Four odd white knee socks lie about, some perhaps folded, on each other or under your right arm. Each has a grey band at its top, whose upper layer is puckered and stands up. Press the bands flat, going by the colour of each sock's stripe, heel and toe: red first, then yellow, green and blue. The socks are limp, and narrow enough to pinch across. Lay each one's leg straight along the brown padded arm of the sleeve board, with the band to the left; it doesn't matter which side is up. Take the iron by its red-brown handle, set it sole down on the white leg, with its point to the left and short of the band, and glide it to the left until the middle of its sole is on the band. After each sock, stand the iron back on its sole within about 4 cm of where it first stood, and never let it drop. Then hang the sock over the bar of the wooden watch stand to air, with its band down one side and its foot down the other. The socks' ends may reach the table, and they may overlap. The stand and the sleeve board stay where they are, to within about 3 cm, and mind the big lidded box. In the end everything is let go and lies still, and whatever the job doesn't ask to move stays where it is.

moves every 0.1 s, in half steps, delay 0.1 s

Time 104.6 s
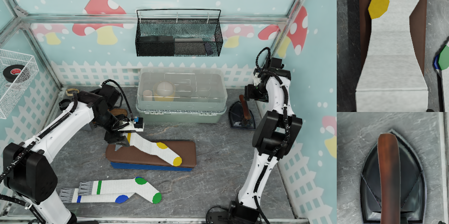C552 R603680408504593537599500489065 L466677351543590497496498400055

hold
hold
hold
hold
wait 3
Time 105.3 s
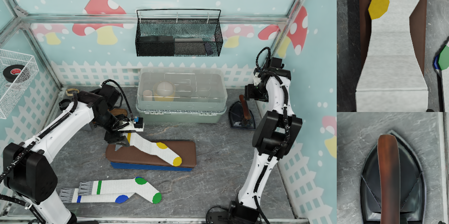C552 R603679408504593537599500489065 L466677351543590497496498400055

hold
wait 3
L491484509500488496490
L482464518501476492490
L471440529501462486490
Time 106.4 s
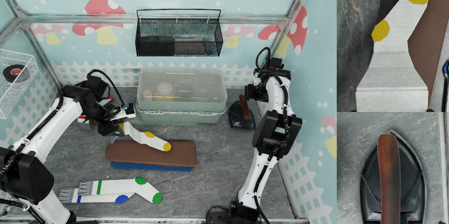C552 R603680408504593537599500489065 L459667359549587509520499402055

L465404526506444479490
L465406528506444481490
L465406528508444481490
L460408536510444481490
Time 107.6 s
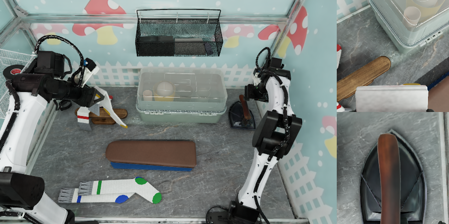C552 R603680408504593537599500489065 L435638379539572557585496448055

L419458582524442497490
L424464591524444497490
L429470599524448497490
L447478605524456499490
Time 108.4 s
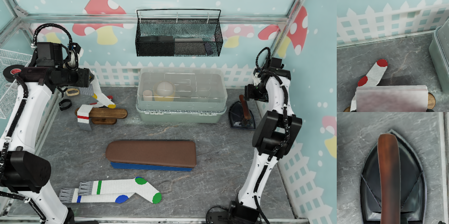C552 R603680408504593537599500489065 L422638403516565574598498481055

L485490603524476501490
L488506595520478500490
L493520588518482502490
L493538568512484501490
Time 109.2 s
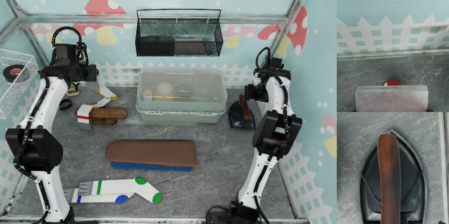C552 R603680408504593537599500489065 L419652422508564577600498491055

L492584499496492502490
L491570473496492504490
L491542451498492504490
L491516435500494504490
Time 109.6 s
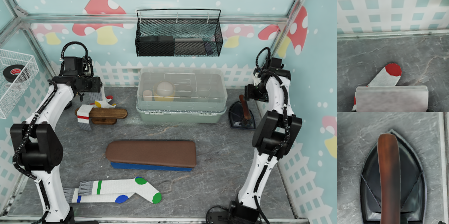C552 R603680408504593537599500489065 L418670419508572569600497492055

L489492432506494505490
L491486435508494505490
L491494435505494507490
L491506435503494506490
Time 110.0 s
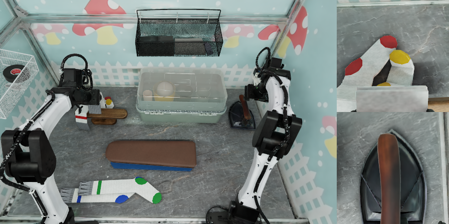C552 R603680408504593537599500489065 L418676405508577564600496492055

L489516434501496506490
L488532444501496506490
L488536459503496506490
L488524479507496507490
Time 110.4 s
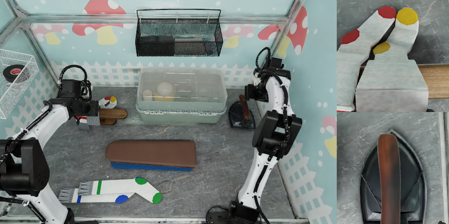C552 R603680408504593537599500489065 L418684392508581558600496493055

L488516495511496507490
L487508505515496508490
L487508507515496508490
L487500509513496507490
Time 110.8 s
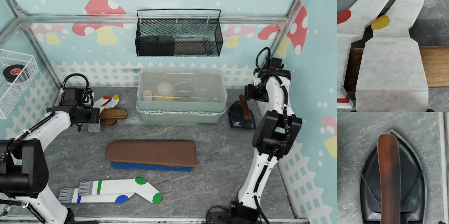C552 R603680408504593537599500489065 L418691390508581557600496493055

L487496509513496507490
L487498511513496507490
L487506507511494507490
L487508505509494507490
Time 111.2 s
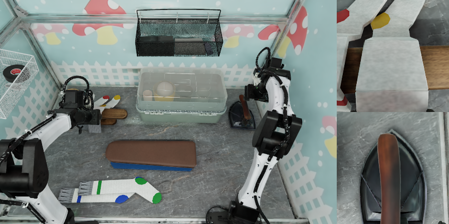C552 R603680408504593537599500489065 L418692390508580559600496492055

L487510505510494505490
L489510505510496505490
L489508505508496505514
L487502507507494507514
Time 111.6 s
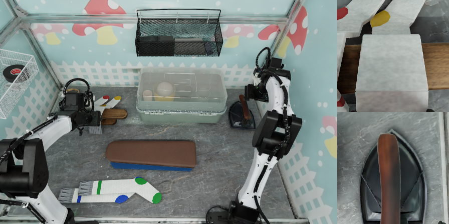C552 R603680408504593537599500489065 L418694390508580560600496492055

L487500507507494507513
L487502505505494507500
L487502505505494507500
L488502503505494507500
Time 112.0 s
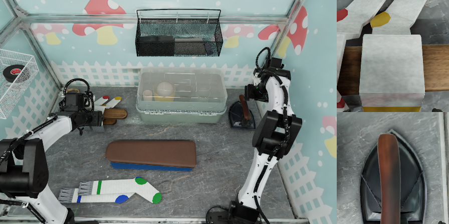C552 R603680408504593537599500489065 L418694391507579561600497492067

L490502503504496504500
L494500501
L498496504
hold
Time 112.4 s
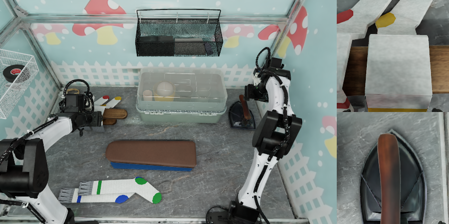C552 R603680408504593537599500489065 L417694391505578562600499494067

hold
hold
hold
L500484478498506500506
L500468458498512500506
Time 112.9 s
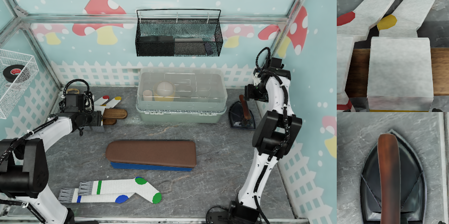C552 R603680408504593537599500489065 L417694391504578562600499494069

L499448434496518500509
L498432421496522500507
L503440416492530501508
L510460409486538501500
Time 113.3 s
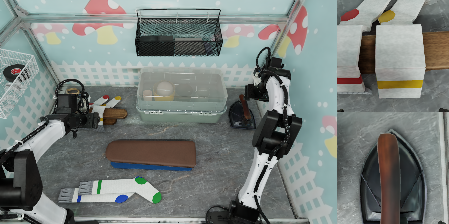C552 R603680408504593537599500489065 L415686383507578563599500489080

L516494403478546502500
L520516402476552503500
L524526402474556503500
L524526404476558503500
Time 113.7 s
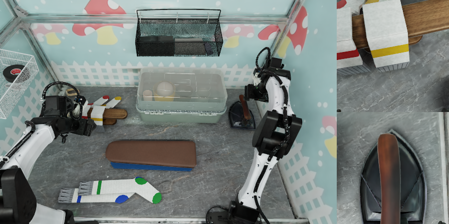C552 R603680408504593537599500489065 L415683372516582555596501471083

L524520406479558504500
L524518406481560506500
L526516406481560506500
L524516406481560506500
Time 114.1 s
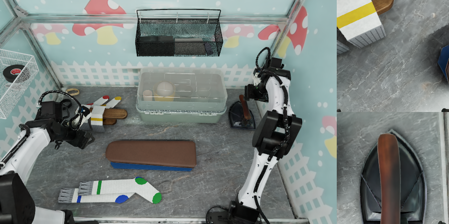C552 R603680408504593537599500489065 L417686360524588542585501448083

L522516406481558506500
L522516404481558506500
L522514404483558508500
L522514402483558508500
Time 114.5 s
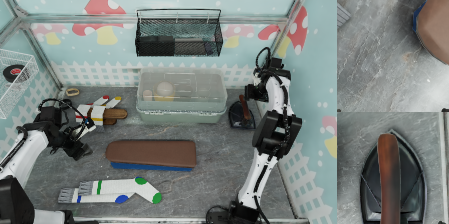C552 R603680408504593537599500489065 L418689349528592528569502428083

L520516402483558510500
L518516401483558510500
L514518401485556512500
L516516401484556514500
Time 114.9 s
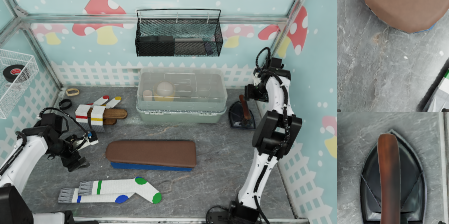C552 R603680408504593537599500489065 L420692336527595516546502411083

L514510423487544511500
L513508431487540509500
L509508437489536509500
L511510433487534507500
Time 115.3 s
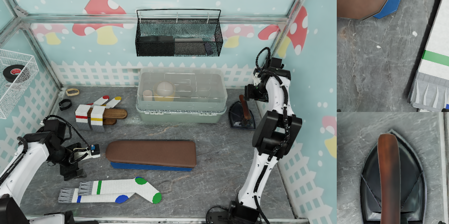C552 R603680408504593537599500489065 L421694328523597509527502404083

L510506441489528505500
L510504447489524505500
L509504451490520503500
L509504453488520503500
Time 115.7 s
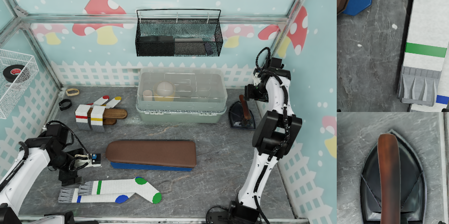C552 R603680408504593537599500489065 L421695324520598507517503402083

L509504453488518503500
L509504455488518503500
L508502459488514501500
L508500461488512501500
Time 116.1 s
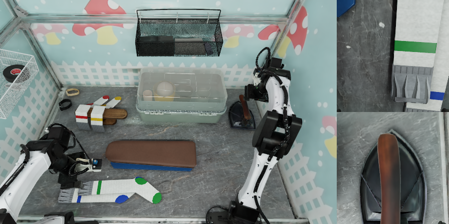C552 R603680408504593537599500489065 L422696321517598505510503401083

L508500461488512501500
L510500463488510499500
L508500467488508499500
L507500469488506497500
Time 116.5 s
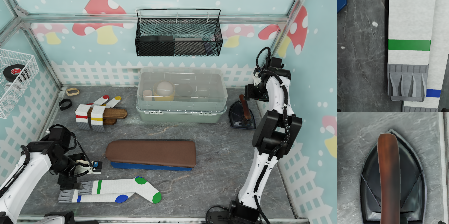C552 R603680408504593537599500489065 L422696319516599504507503400083

L507500471488504497500
L509500471488504497500
L509498475490504497500
L506498481494502497500
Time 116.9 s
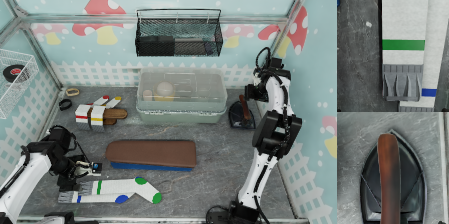C552 R603680408504593537599500489065 L422696317516599501505500400083

L505498488
L505500494
hold
hold
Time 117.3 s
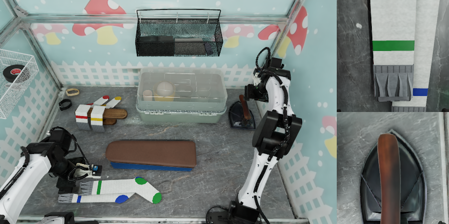C552 R603680408504593537599500489065 L422696315516599499505498400083

hold
hold
hold
hold
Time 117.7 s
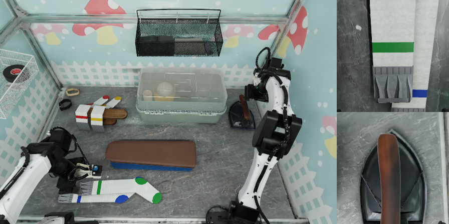C552 R603680408504593537599500489065 L423696315517599499504498400083

hold
L500520504
L500542504
L502562504500500500493
L501570510502500500493
L502570518506500501493
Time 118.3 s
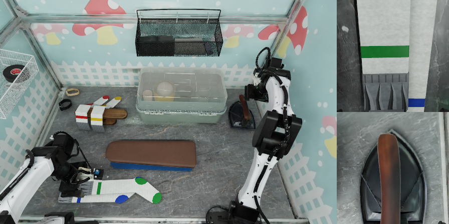C552 R603680408504593537599500489065 L423703313517598496504495400079

L502566522510500501500
L499552524510498501500
L499538526510498501500
L497526526510498501500
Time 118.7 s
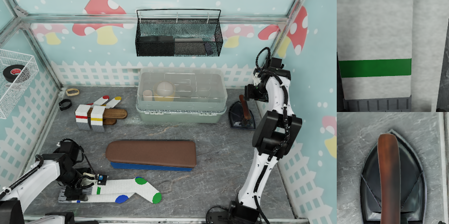C552 R603680408504593537599500489065 L423714312517598495503494400074

L498524520508498501500
L498516516506498501500
L499510512
L499508512
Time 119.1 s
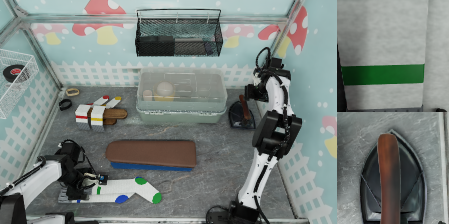C552 R603680408504593537599500489065 L423716314517598497503496400074

L499508512
L499508512
L499508512
L499508512504498500460
L499508512504498500460
L498508520508498501460
L496508520508498501460
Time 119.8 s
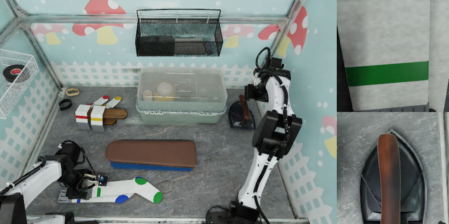C552 R603680408504593537599500489065 L424716312517598494503494400058

L498508520508498501460
L498490520508498501490
L498470520508498501490
L518438524509498495490
L536410524509498487490
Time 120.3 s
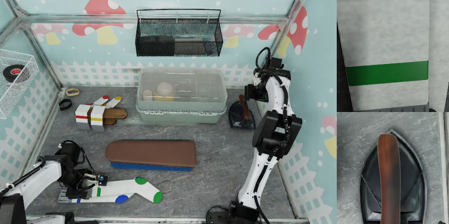C552 R603680408504593537599500489065 L424715313518598496503495400058

L557394516506496479490
L566394501499494474490
L563410493495494475490
L555422492492494479490
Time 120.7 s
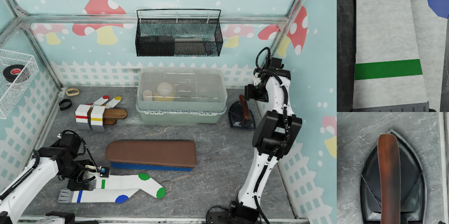C552 R603680408504593537599500489065 L432700317526597502501501400058

L535450492494492485490
L519470496495492491490
L506482499496492496490
L504486502
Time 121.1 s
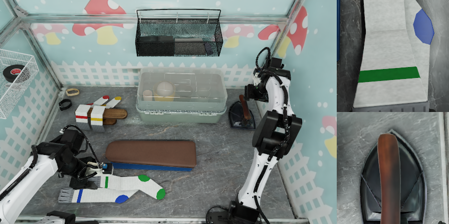C552 R603680408504593537599500489065 L437694316532595499503498400058

L503486506
L503486508
L503486508
L501492506
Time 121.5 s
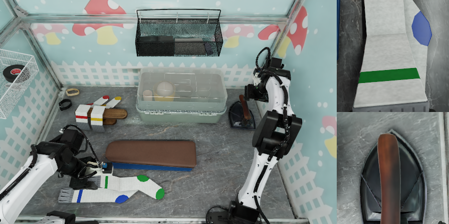C552 R603680408504593537599500489065 L437693316533594499504497400058

L500496504
hold
hold
L521478506501502492490
L543458513501502486490
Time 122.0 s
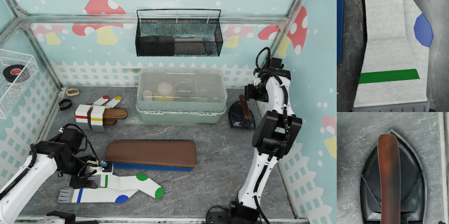C552 R603680408504593537599500489065 L438692316534594499505498400058

L555448516502502482490
L561448516498500480490
L561450512494498479490
L565446515494498477490
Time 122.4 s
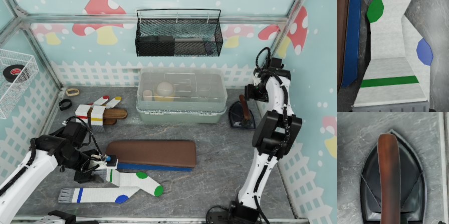C552 R603680408504593537599500489065 L446683319541591501502501400058

L551458511496498481490
L553458512496498481490
L557454514496498481490
L566444519496500477490
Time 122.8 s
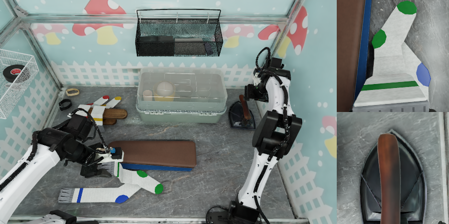C552 R603680408504593537599500489065 L454675321550587501502500400058

L553456516496500481490
L553458516496498479490
L556454518496500479490
L568444523498500478490
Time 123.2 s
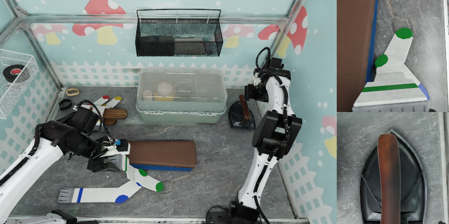C552 R603680408504593537599500489065 L462667323558582499501499400058

L556454520500500480490
L556454520500500480490
L560450522500500478490
L571438530501500476490
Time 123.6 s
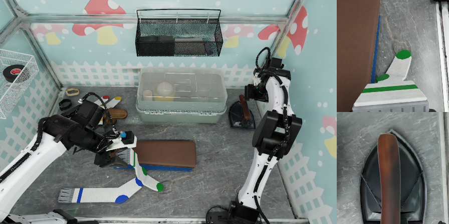C552 R603680408504593537599500489065 L471659325564576498500497400058

L560452526502500478490
L560450526502500478490
L564448527502500478490
L573436532503500474490
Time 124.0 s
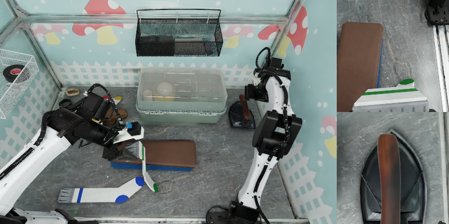C552 R603680408504593537599500489065 L479651327571570497500496400058

L559448528504500478490
L559448528502500478490
L565446529503500476490
L575436532503502474490
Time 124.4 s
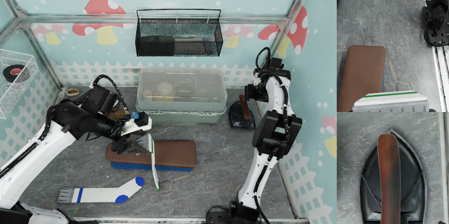C552 R603680408504593537599500489065 L488643329577563497499496400058

L561448529505500476490
L563448531505500476490
L569446531505500476490
L563454531506502479490
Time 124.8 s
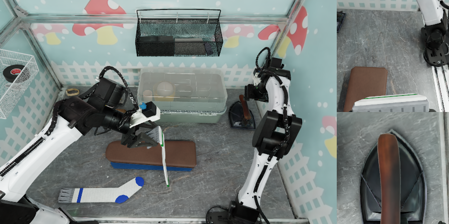C552 R603680408504593537599500489065 L496636332583556496498495400058

L569456533506502479490
L575460534504500478490
L591462538506502477490
L599470539507502475490
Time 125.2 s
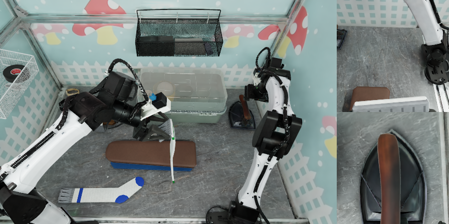C552 R603680408504593537599500489065 L506630335587549495497495400058

L600480541506502477490
L600486543506502477490
L600490543508502479490
L598496543510502479490
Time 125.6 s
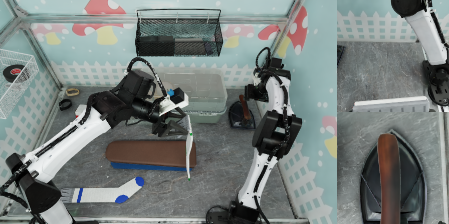C552 R603680408504593537599500489065 L522630339590542491494493400058

L598498541510502481490
L598500541510500481490
L598502541510500481490
L596508542510500481490
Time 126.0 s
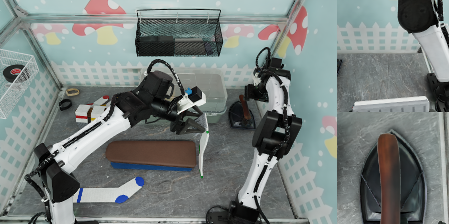C552 R603680408504593537599500489065 L536633342592537489490493401057

L568526543511498489490
L540544540510498497490
L498552534512498505490
L471556529513498509490
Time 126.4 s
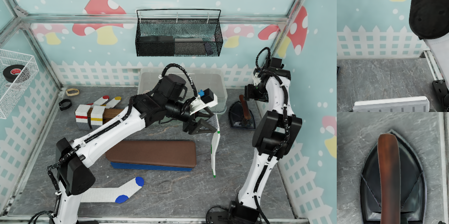C552 R603680408504593537599500489065 L543638345592536487489492401057

L449566523514498516490
L431568523512498519490
L423546522516498518490
L421534520520498516490
